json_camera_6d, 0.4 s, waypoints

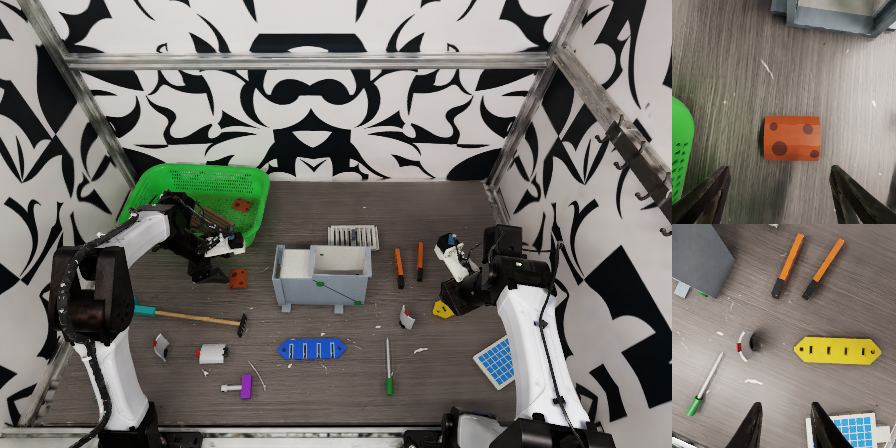R 240 146 789, -19 26 95, 90 -33 27, 32. L -284 111 965, 47 49 74, 12 79 -60, 71. Camera 884, 1 -62 -79
{"right": {"position": [0.240, 0.146, 0.789], "rotation": [-0.384, -0.906, 0.176, 0.904, -0.331, 0.271], "gripper": 0.032}, "left": {"position": [-0.284, 0.111, 0.965], "rotation": [0.877, -0.368, -0.309, 0.122, 0.792, -0.598], "gripper": 0.071}}

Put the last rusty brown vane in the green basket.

{"right": {"position": [0.240, 0.146, 0.789], "rotation": [-0.384, -0.906, 0.176, 0.904, -0.331, 0.271], "gripper": 0.032}, "left": {"position": [-0.276, 0.115, 0.953], "rotation": [0.869, -0.378, -0.320, 0.113, 0.780, -0.615], "gripper": 0.071}}
